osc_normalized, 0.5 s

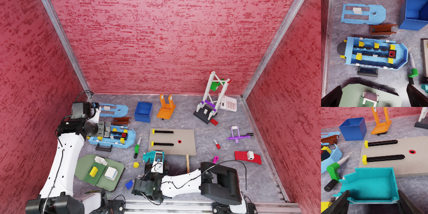R 203 57 81, 91 0 -40, -4 -99 -10, 70. L 298 334 229, 53 0 -85, 1 -100 0, 97. Camera -122 37 898, 65 1 -76, 2 -100 1

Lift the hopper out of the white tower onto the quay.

[-0.002, 0.001, 0.000, 0.013, -0.002, 0.010, 0.40, 0.000, 0.000, 0.000, 0.000, 0.000, 0.000, -1.00]
